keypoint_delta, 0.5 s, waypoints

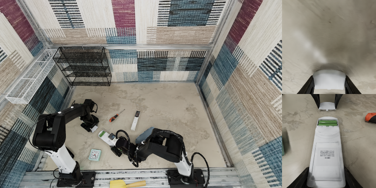R -184 875 305, -69 56 46, 56 0 83, 54. L -346 872 412, 1 100 -2, 55 1 83, 49. Camera 890, -1 77 64, 100 1 0

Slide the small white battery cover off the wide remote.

R499500500510499514490500483 L500507500498500495502500504
